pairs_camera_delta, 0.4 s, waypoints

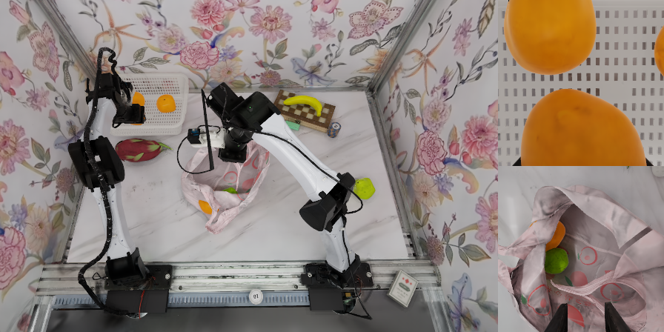R -63 -34 781, -31 33 89, 5 -93 36, 30. L -445 -185 1091, 0 8 100, 100 -2 0, 68. Camera 931, -1 -46 -89

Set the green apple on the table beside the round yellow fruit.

R: grip=-1 | L: position x=+0 y=-4 z=-5 rotation rx=+0.4 ry=-0.1 rz=+0.2 grip=-5
